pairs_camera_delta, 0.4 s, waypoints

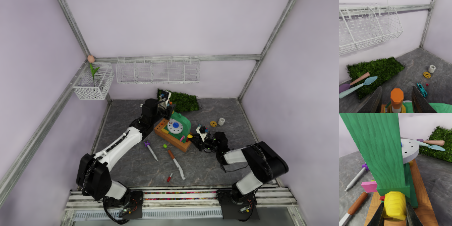R 139 157 875, -82 -25 51, 56 -53 64, 27. L 7 -48 771, 56 -46 69, 82 44 -37, 39. Camera 888, 0 -63 -78

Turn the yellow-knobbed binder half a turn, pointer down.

R: position x=+0 y=+0 z=-2 rotation rx=+7.8 ry=+4.5 rz=-3.7 grip=-27 | L: position x=+0 y=+0 z=+0 rotation rx=+0.1 ry=+0.0 rz=+0.0 grip=+1
